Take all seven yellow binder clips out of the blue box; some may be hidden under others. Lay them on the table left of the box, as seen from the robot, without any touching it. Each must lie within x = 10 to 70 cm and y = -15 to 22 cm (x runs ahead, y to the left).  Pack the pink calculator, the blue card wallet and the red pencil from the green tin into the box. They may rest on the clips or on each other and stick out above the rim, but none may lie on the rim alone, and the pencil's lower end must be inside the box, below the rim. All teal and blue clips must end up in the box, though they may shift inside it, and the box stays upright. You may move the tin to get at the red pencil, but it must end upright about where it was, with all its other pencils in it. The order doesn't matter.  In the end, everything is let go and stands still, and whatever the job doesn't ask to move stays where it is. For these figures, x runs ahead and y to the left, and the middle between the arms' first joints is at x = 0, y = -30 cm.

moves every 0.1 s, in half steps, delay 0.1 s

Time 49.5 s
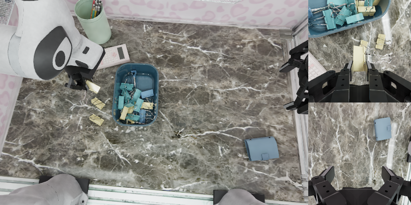C574 R577613292499600501494501400085e568529173 L441656312498599484468485406023e424521231

L407522466492500505490
L419520471494502505490
L429540474496502504490
L442556479499502506490
L450568482499502506490
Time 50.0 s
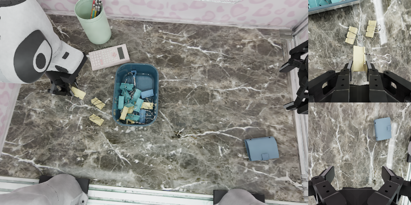C574 R577613292499600501494501400085e568529173 L428660307499598480470480407023e422521231

L457574488
L469564493
L480562498
L486556501
L488552503
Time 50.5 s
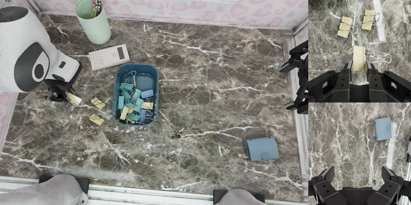C574 R577613292499600501494501400085e568529173 L423667305498598479470479407023e421522236

L488550503
L488546503
L490544501
L490544501
L490542503
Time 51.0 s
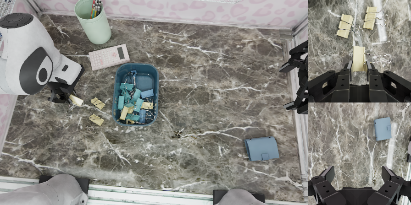C574 R577613292499600501494501400085e568529173 L423672305498598479469479407023e420523241

L490538503
L490532503
L490528503
L490524503
L490522503
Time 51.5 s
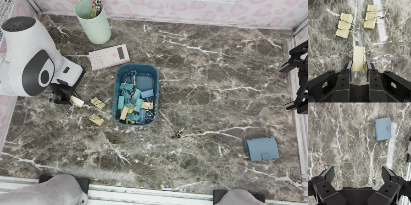C574 R577613292499600501494501400085e568529173 L422675305498598479468479407023e419524244

L494520501
L498516500
L502508500
hold
L502496502
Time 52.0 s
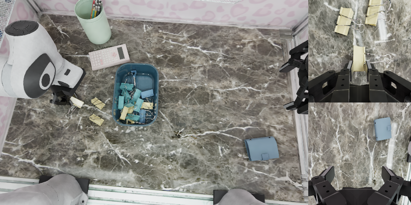C574 R577613292499600501494501400085e568529173 L421678305497598479469479407023e419525247

L502494504
L502494502
L500494502
L500494502
L498494502
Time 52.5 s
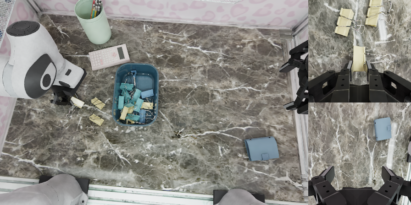C574 R577613292499600501494501400085e568529173 L422678305496598479469479407023e419525247

L498494502
L500496500
L500496500
L500496498
L500496498
L500496498498500500514
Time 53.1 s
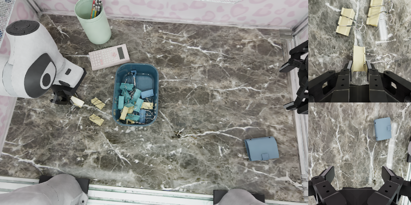C574 R577613292499600501494501400085e568529173 L422678305496598479469479407023e419525247

L500496498498500500514
L500496498498500500514
L500498498498500500507
hold
hold
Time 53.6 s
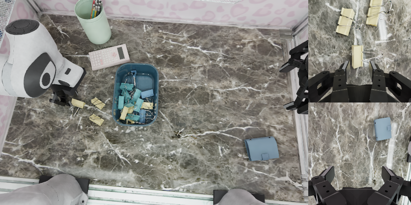C574 R577613292499600501494501400085e568529173 L421677305496598479469479407036e419525246

hold
hold
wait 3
L502466502
L505432506
L534410501506500497524
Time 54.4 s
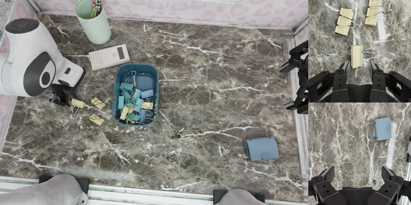C574 R577613292499600501494501400085e568529173 L421676305496597478469477408036e419524244

L568398496512500497524
L593424482514500495523
L603456466514500497511
L597486457514498497500
L590504454512496497500
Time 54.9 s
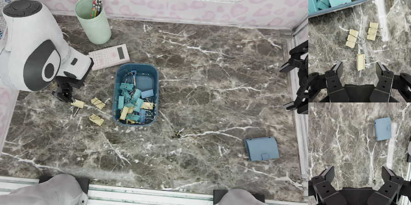C574 R577613292499600501494501400085e568529173 L434661306496598483469483407060e423521230

L589510460514494495500
L585508464514494495500
L583506468516496495500
L576504471516496497500
L566504474514496497500
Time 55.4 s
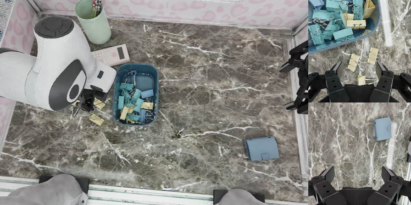C574 R577613292499600501494501400085e568529173 L451662300497599489469488406060e425521224

L554504477512494495500
L536504481510494495500
L527504486510496495500
L521504486508496497500
L521504486508496497500
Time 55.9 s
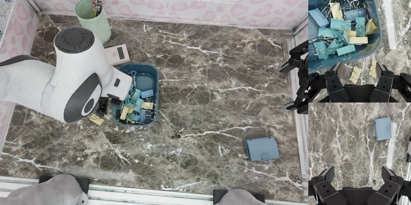C574 R577613292499600501494501400085e568529173 L461662297498600493469493405060e427521222

L521502486508496497500
L519502488508496495500
L517504488508496495500
L517504488508496495500
L511504489506496497500
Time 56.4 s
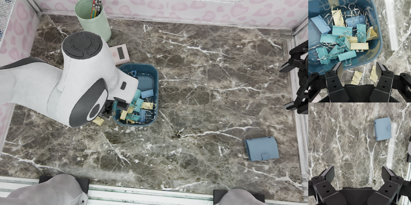C574 R577613292499600501494501400085e568529173 L465662296498600495470495405060e427521222

L507504489506496497500
L501504492506496497500
L499504494506496497500
L497504494504496496500
L497504494504496498500
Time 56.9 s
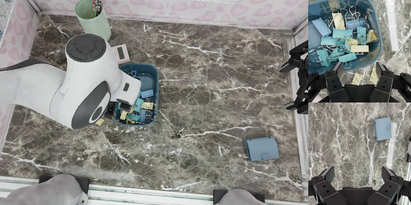C574 R577613292499600501494501400085e568529173 L467662296498600496470495405060e427521221

L497504494
L498502496
L498500498
hold
L498498502
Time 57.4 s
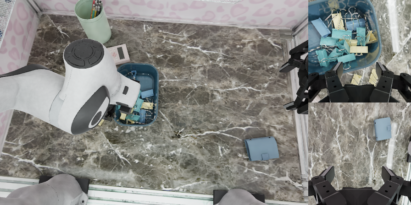C574 R577613292499600501494501400085e568529173 L467662294499600497471497404060e427521220

hold
hold
hold
hold
hold
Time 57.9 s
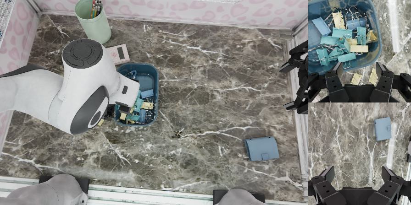C574 R577613292499600501494501400085e568529173 L466662295499600498472498404060e427521220

L506508499498502500470
L510514499498500500470
L512522499498500500471
L516528499496500500486
L514540499
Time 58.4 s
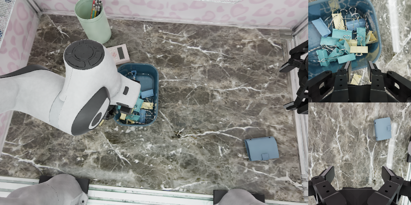C574 R577613292499600501494501400085e568529173 L467662294499600498472498404031e428521220

L512550499
L508554501
L506554501
L504550504
L504540504
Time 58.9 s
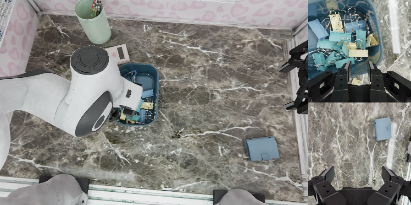C574 R577613292499600501494501400085e568529173 L468667294499600498473497404030e429521226

L504536504
L506534503
L506534503
L506536503
L506534501
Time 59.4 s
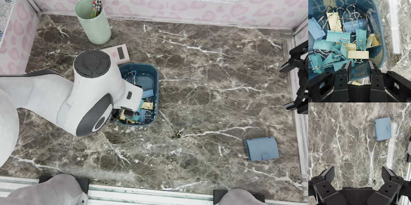C574 R577613292499600501494501400085e568529173 L468671294499600497473497404030e430522230

L506530501
L506524501
L506520503
L505518506
L505516506
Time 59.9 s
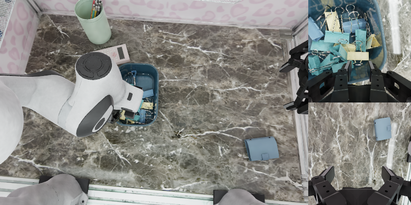C574 R577613292499600501494501400085e568529173 L468673293499600497472497404030e430522233

L506516503
L506512503
L507506505
L505502508
L501498506
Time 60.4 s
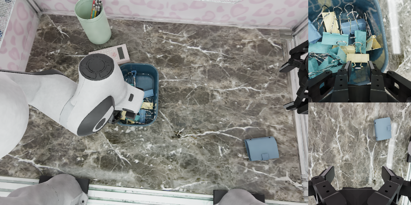C574 R577613292499600501494501400085e568529173 L469675293499600496471496404030e430523237

L498496504
L496496500
L496496498
L496498498
L498498498
L498498496
L498498496
L498498496
L498498496
L498498496500500500470
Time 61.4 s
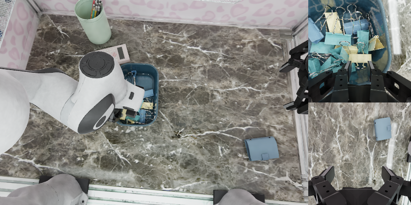C574 R577613292499600501494501400085e568529173 L469675294499600496472496404030e430523238

L498498496500500500470
L498498496500500500472
L498498496500500500484
L498498496500500500484
L498498496500500500484
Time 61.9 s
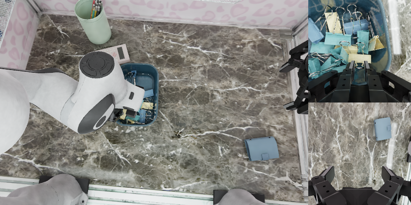C574 R577613292499600501494501400085e568529173 L469675294499600496472496404017e430523237

L498498496
L498498496
L498498496
L498498496
L498480498
L498462500
L498446504
L501436508
L503426512
L507420515
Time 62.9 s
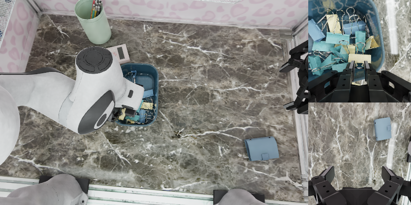C574 R577613292499600501494501400085e568529173 L469669293499600495473494404017e429522229

L512406523
L519394528
L523394532
L523400530
L518432524
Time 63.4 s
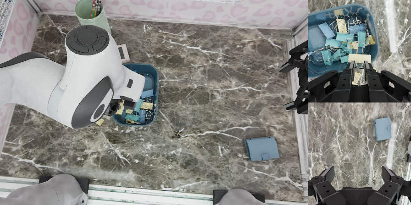C574 R577613292499600501494501400085e568529173 L470653295498600496473495404017e426521214

L514462519
L509486513
L507498511
L507498511
L507498511
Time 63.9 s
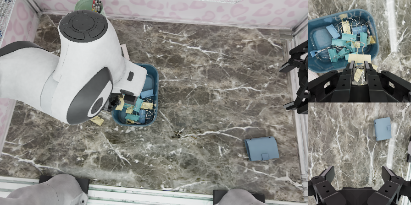C574 R577613292499600501494501400085e568529173 L471646296498600497473496404017e425522209

L507498511
L507500509
L507502507
L505504506
L502506504
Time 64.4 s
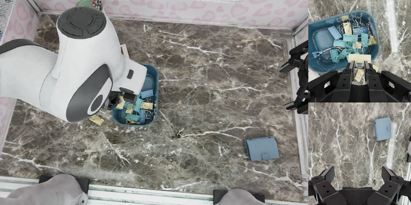C574 R577613292499600501494501400085e568529173 L471645297499600497472497404017e425522209

L502506504
L500504502
hold
hold
hold
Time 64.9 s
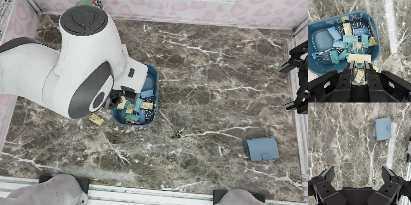C574 R577613292499600501494501400085e568529173 L472646298499600496472496404017e425521211

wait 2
L485500489494490505490
L470500479487478509490
L455498466479466514490
L446496461476458518490
L444494459476454520490
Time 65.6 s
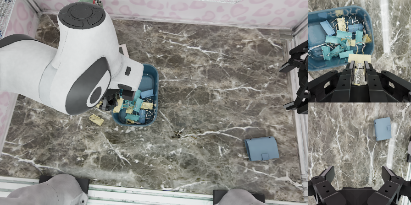C574 R577613292499600501494501400085e568529173 L467647294496599487480487403017e426521212

L442494459474452522490
L440494459474450522490
L438496459474452524490
L436498460474452524490
L436500460474452524490
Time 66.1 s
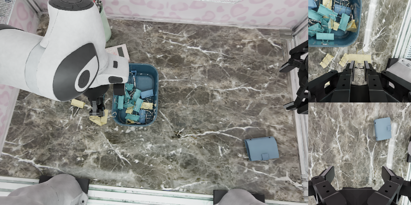C574 R577613292499600501494501400085e568529173 L457646286492594467510468406017e426521213

L438504461472452525490
L440506463470452527490
L445512467470452527490
L447518471470454527490
L449542474474462524490
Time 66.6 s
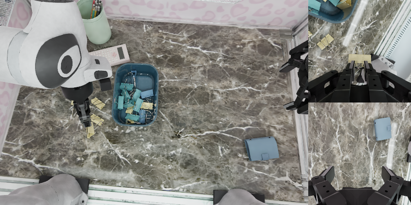C574 R577613292499600501494501400085e568529173 L448646278495585448540454421017e426521217

L449564474480472522490
L458560480486482519490
L471576487491490515490
L477586490497494514490
L481588494501496512490
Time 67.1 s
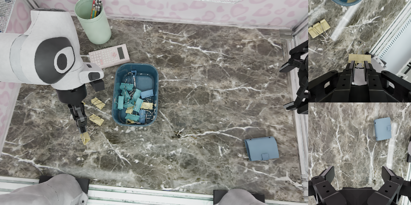C574 R577613292499600501494501400085e568529173 L442655275498578438553448433017e425521230

L481582492501498512490
L481564492501500512490
L481554494501500512490
L484546495501500512490
L484540497503498512490
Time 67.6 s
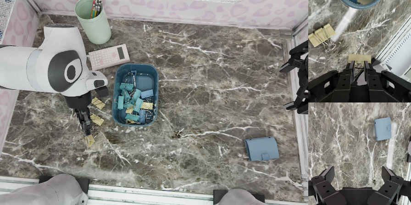C574 R577613292499600501494501400085e568529173 L442666274498578437554448434017e424523241

L484536497503498510490
L482532498503500510490
L482532498503500510490
L482532498503500512490
L484532497503500512490
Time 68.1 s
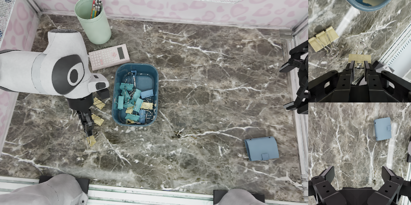C574 R577613292499600501494501400085e568529173 L442671274498578437554448434017e423525246

L484526497503500510490
L486520497503500510490
L484514499503500510490
L484510499503500510490
L484510499503500510490
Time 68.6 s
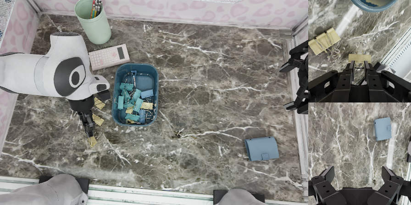C574 R577613292499600501494501400085e568529173 L442673273498577437555448435017e423526249

L484510499503500510490
L488510499503500510490
L492508497503500506490
L498504496
L499502494
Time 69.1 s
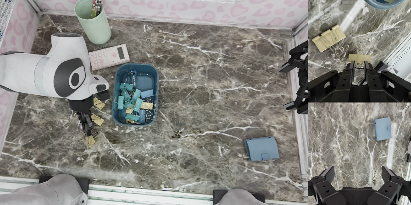C574 R577613292499600501494501400085e568529173 L440674274495578438557451434017e423526249

L500500496
hold
hold
hold
hold
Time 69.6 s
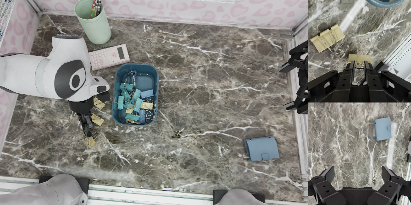C574 R577613292499600501494501400085e568529173 L440675273495578438557451434017e423526249

hold
L500496500500500500514
L500496500500500500514
L500496500500500500514
L500496500500500500506
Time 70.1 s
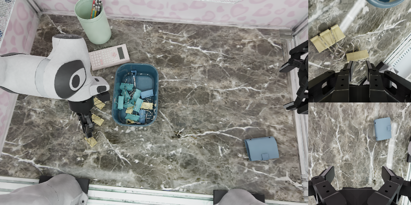C574 R577613292499600501494501400085e568529173 L440675273495578438557451434027e423526249

hold
hold
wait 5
L503464512
L508430523
L523420528508492503530
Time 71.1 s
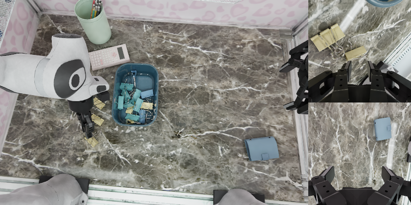C574 R577613292499600501494501400085e568529173 L440673274494578438557451434030e423525247

L539422533518486504530
L552444523527476508529
L557464509531470509516
L558484497533466511505
L558498493537466513500
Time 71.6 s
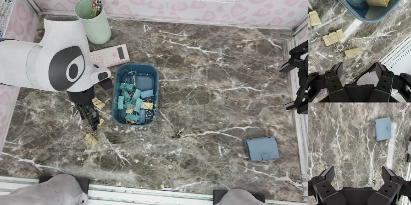C574 R577613292499600501494501400085e568529173 L446662280496585447566463435060e425522233

L555504491537464513500
L556506493539464512500
L556506495539464512500
L556504497539464512500
L556504497539464510500
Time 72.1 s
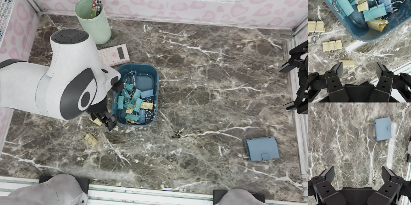C574 R577613292499600501494501400085e568529173 L457662280496595468582485445060e428521218

L556504497539464510500
L554504497537464511500
L552504497537466513500
L554504499537466513500
L550504499535468511500
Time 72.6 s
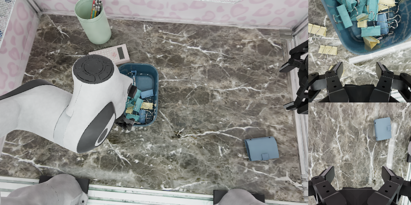C574 R577613292499600501494501400085e568529173 L468662279492599490593504463060e430522208

L534502501527476508500
L525502506525480508500
L515502513523482508500
L515504513521482508500
L515504511519486508500
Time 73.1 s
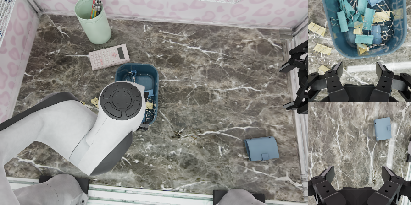C574 R577613292499600501494501400085e568529173 L475662279487599505597514480060e433524202

L515502511512490505500
L517500511512490505500
L521498512512490503500e527510486
L527498512514490505500
L525498512512492503500
